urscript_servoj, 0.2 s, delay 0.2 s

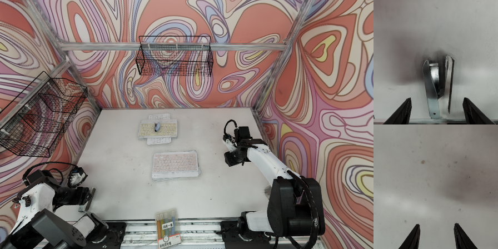R joints 1 84 53 -44 -4 -18, 294 -287 79, 24 8 -97, 33 -95 0, 46. L joints 50 63 34 -54 8 48, 130 421 55, 18 1 -98, 3 -100 0, 68. Camera -53 -58 797, 63 -1 -78, -1 -100 0
servoj([0.0127, 1.4648, 0.9219, -0.7721, -0.0784, -0.3090]) # right
rq_move(129) # right
servoj([0.8708, 1.0983, 0.5895, -0.9344, 0.1347, 0.8303]) # left
rq_move(68) # left

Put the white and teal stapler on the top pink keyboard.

rq_move(127) # right
servoj([0.8535, 1.1608, 0.4810, -0.7714, 0.1151, 0.7832]) # left
rq_move(69) # left
